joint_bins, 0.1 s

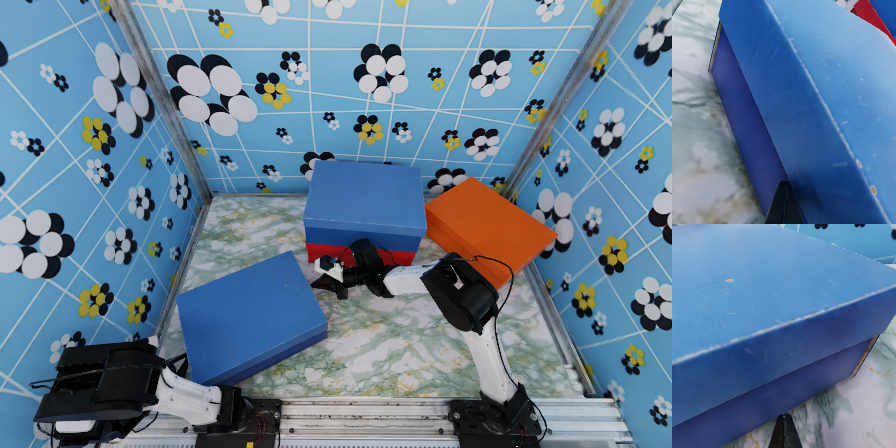R joints 41 130 73 25 -47 -23, 328 134 56, -3 93 -36, 100 3 -2, 0. L joints 97 103 42 -74 52 105, 116 446 71, 83 -33 -44, -5 -84 54, 0. Camera -118 73 885, 63 0 -77, 1 -100 0

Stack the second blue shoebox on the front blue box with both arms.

130 131 129 131 129 129 0 123 129 124 137 131 123 0
